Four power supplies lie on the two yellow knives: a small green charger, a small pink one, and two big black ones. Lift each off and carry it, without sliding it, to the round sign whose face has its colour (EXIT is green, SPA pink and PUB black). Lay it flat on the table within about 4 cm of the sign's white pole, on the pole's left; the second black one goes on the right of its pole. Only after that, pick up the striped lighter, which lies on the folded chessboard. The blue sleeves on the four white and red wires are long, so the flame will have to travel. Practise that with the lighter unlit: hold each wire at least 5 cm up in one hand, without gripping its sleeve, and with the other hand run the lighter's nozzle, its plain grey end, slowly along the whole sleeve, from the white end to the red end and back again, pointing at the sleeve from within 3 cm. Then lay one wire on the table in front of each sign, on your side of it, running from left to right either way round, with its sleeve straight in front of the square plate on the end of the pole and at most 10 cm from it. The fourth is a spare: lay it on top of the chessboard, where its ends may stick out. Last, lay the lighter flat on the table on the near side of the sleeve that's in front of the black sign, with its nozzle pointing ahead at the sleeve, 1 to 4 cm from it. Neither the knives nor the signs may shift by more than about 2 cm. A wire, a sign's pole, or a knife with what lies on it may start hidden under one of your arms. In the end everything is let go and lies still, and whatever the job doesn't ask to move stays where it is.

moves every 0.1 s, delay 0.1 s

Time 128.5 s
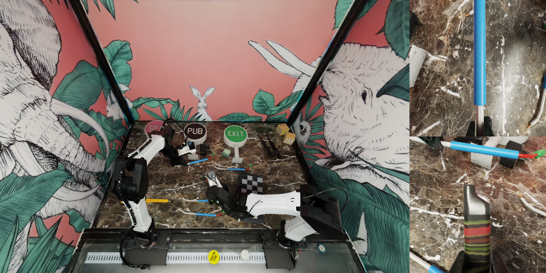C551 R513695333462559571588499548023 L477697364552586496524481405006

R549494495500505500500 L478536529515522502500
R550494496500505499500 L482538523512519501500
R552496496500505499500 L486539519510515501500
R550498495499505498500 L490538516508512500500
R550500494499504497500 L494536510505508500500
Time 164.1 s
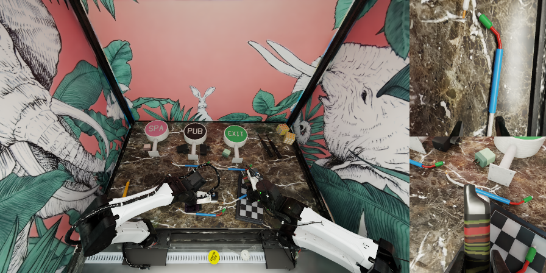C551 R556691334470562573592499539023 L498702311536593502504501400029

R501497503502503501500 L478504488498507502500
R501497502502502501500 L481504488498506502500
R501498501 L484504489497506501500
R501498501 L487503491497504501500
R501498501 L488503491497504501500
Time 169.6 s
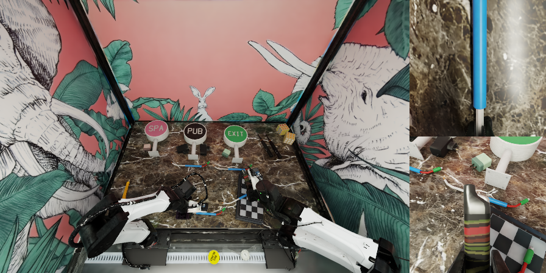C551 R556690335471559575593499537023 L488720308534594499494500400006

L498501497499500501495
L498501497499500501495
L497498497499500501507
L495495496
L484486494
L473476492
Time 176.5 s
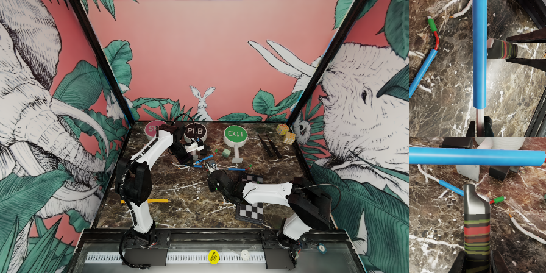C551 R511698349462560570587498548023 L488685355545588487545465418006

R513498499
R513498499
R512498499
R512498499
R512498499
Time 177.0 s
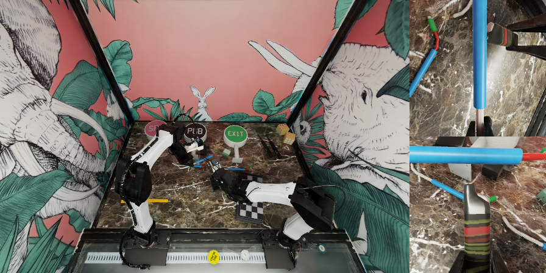C551 R515698351463561570588498548023 L488685355545588487545465418006

R512498498
R512498498
R512498498
R512498499
R512499499
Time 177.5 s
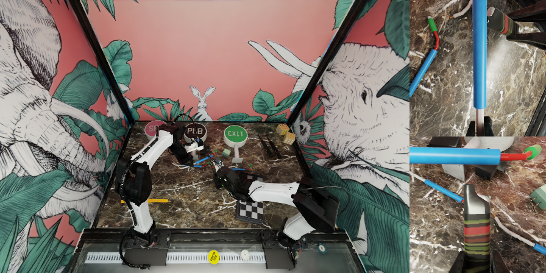C551 R519698353463561570588498548023 L488685355545588487545465418006

R511499499
R511499498
R511499498
R510498497
R509498497
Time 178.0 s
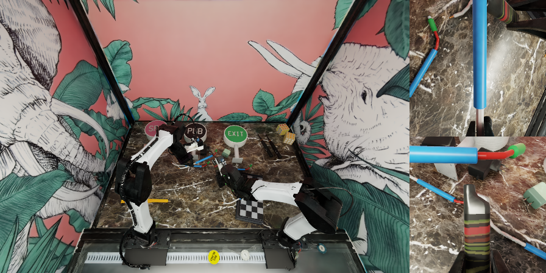C551 R522698355463561570588498548023 L488685355545588487545465418006

R505498495
R502498493
R498498491
R496498490
R494498490
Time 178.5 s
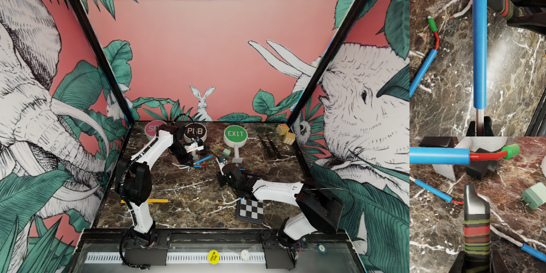C551 R522698355462561570587498549023 L488685355545588487545465418006

R493498490
R493498491
R493498493
R492498493
R492499494
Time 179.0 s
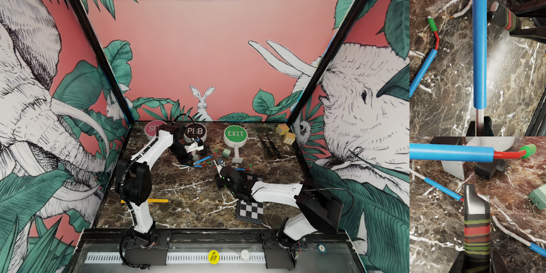C551 R519697352460560570586498551023 L488685355545588487545465418006

R493500494
R493501493
R494502493499503500500
R494502492498503500500
R494503493498503500500
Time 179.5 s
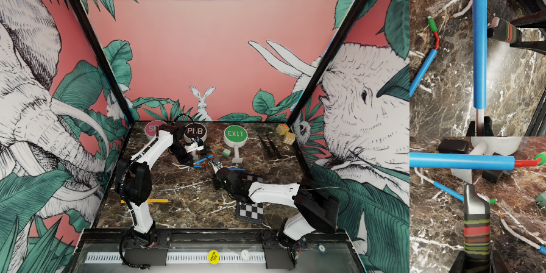C551 R515697351460559570586499551023 L488685355545588487545465418006

R494503493498502499500
R494503493
R495503492
R495503492
R495503492499503499500
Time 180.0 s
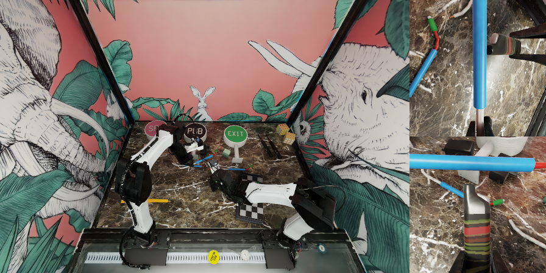C551 R512696349459559570586499551023 L488685355545588487545465418006

R495503492499503499500
R495504492499503499500
R495503493499503499500
R495503493498503499500
R495503493
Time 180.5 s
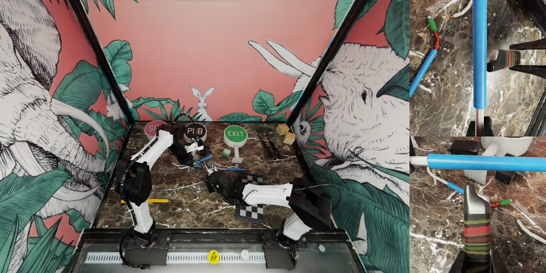C551 R508696347460559570586499551023 L488685355545588487545465418006

R496503493
R496504492
R496504492
R496504492
R495503492
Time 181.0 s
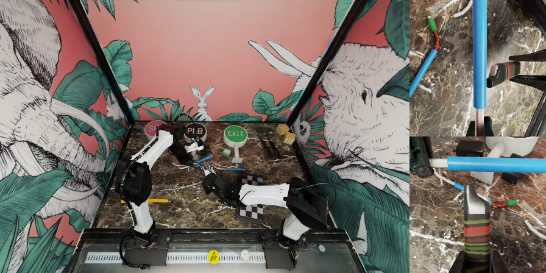C551 R504696345460559570586499550023 L488685355545588487545465418006

R496503492
R496503493
R499504494
R499504494
R498504494
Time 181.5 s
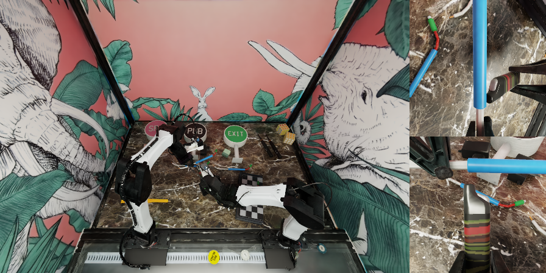C551 R501696344460559570586499550023 L488685355545588487545465418006

R499503494
R501503495
R503503496
R504503496
R503503496
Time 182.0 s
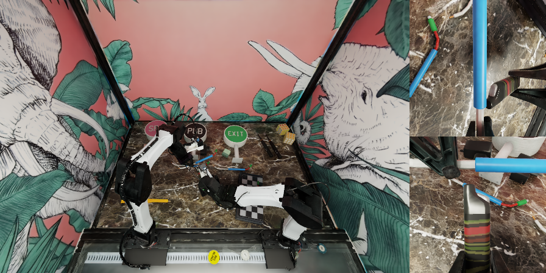C551 R500696343460559570587499550023 L488685355545588487545465418006

R503503496
R502502498
R502501500
hold
hold
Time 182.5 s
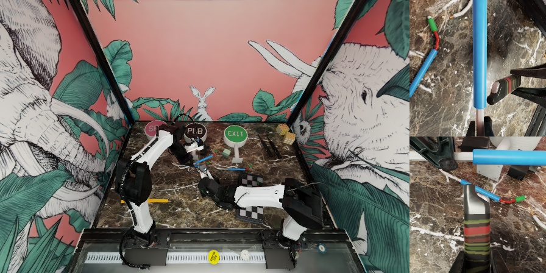C551 R501697342462560570587498548023 L488685355545588487545465418006

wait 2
L496500502
L492500505
L480501512502501501500
L470501517503502502500
L466502517503503502500
L463504513504506503500
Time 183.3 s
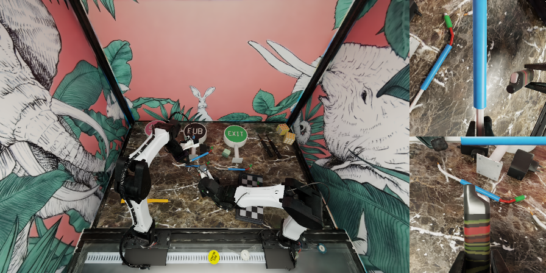C551 R501697342462560570588498548023 L479685361544589491548468419006

L461507508504509503500
L461508505504511503500
L459509506505512503500
L459510506505513503500
L459510505505513503500
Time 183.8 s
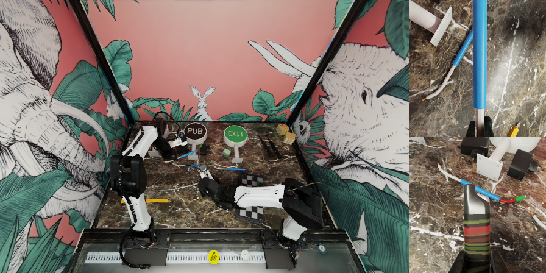C551 R501697342462560570588498548023 L463688366541591494544474414006

R499501501 L459510505505513503500
R498502501498501499500 L459509505505513502500
R497502502497502499500 L460509505505513502500
R495506504493507497500 L460509505505513502500
R494512505488511494500 L461509504504513502500
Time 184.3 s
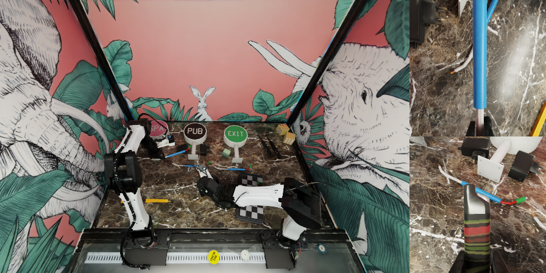C551 R499696343463561570588499547023 L445692370538593497537482409006

R495518506484514492500 L461509504504513502500
R499522505481516490500 L461509504504513501500
R504525503479518490500 L461510503504513501500
R505527501477518490500 L462510503504513501500
R507528500476519490500 L463511503504513501500
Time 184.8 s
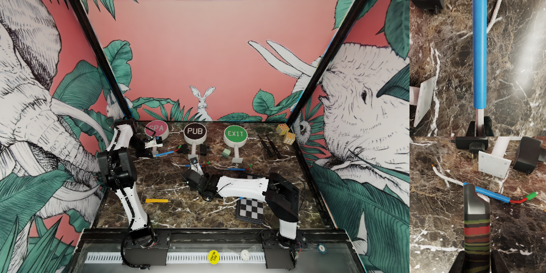C551 R491698347476573564594502533023 L429695374535594501529490405006

R508528498475518490500 L464511503503513501500
R508528496474518491500 L467517502503512500500
R509528494473518492500 L471523501502511500500
R511525492476516492500 L476532499502510499500
R513523490478513492500 L478537502503509500500
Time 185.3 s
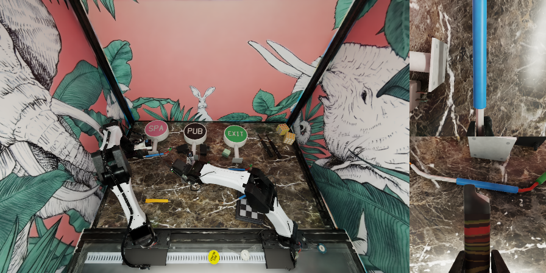C551 R485703352491587548599504512023 L414702376534594503520496402006

R515520487481510492500 L482535503503508500500
R515516486486507493500 L490534500501507500500
R515513487490505494500 L497534497500505499500
R514511488492503494500 L502529494499504499500
R511509491494502495500 L504524494498503499500
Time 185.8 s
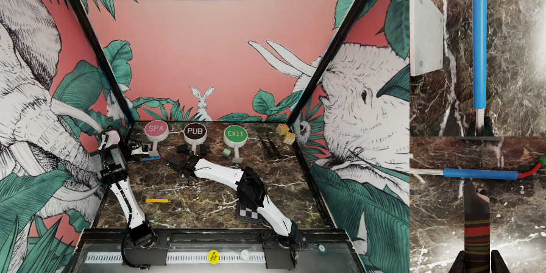C551 R486706352498593537600502502023 L407713378533594504514500401006

R510509493495501496500 L503516495499503499500
R510509493495501496500 L503512495
R509509494496501496500 L504510493498502498500
R508508496497501496500 L505509492497502498500
R506507497498501497500 L505508491496501498500
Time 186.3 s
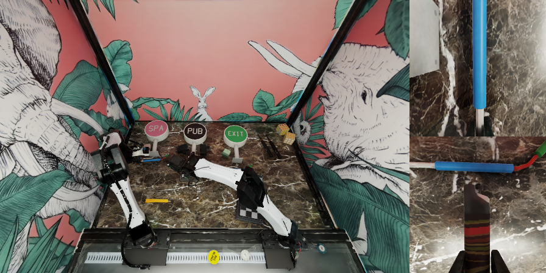C551 R488707350501594533600499501023 L407716379532594506513502401006

R503504499 L505508491496501498500
L505508490496501498524
L505507491496501498524
L504505494497501498515
L502502497
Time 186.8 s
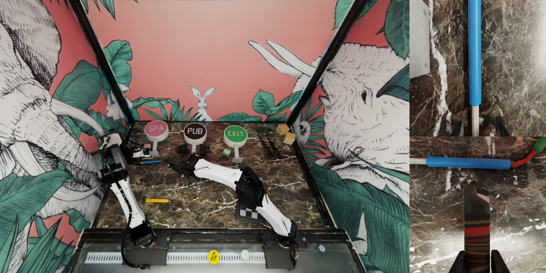C551 R488708350502595532600498500023 L408719377534594503512499401029

L502500497
L502498498
L501494499
L501490500
L500477502501500500500
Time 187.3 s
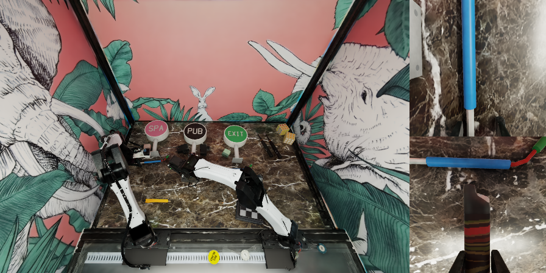C551 R488708350502595532600498500023 L408719376535594501511497401029

L499464504
L498465506504500501500
L499462504505500501500
L500461502505500501500
L499457505507500502500
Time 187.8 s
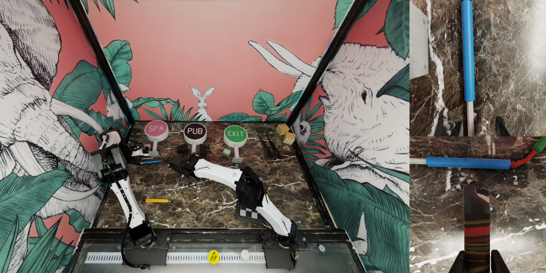C551 R488708350502595532600498500023 L409714375536593499511494401029

L498455507508500502500
L499458506508500502500
L499464505507500501500
L500468504506499501500
L499470505506499501500
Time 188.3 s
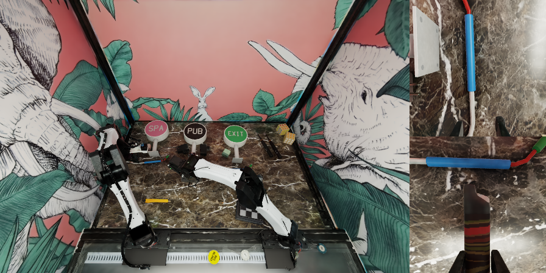C551 R488708350502595532600498500023 L408706376535594501511497401029

L499469505507499501500
L499468506508499501500
L499468506508499501500
L499470506508499501500
L499473506507499501500
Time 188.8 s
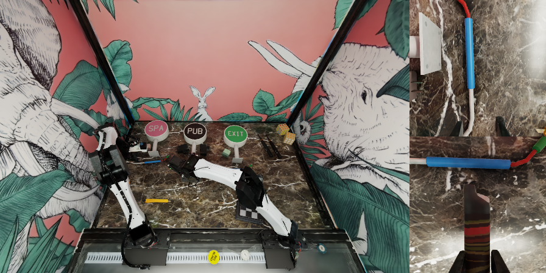C551 R488708350502595532600498500023 L408703376535594501511497401029

L500476506507499501500
L499477506507499501500
L499478506507499501500
L499478507507499501500
L499480506506500501500
